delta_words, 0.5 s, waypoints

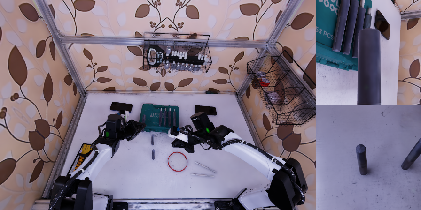R 98 736 358, -74 67 5, 8 2 100, 3. L -59 727 453, 69 43 59, 47 -88 8, 13. Camera 909, 2 77 63, 100 -3 0

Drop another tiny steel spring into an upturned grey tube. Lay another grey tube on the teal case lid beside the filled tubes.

R left 12 up 67 away 12 tipnear 2 cw 8 tipleft 18 close 3 L right 19 up 48 away 3 tipaway 30 cw 5 tipleft 7 close 13
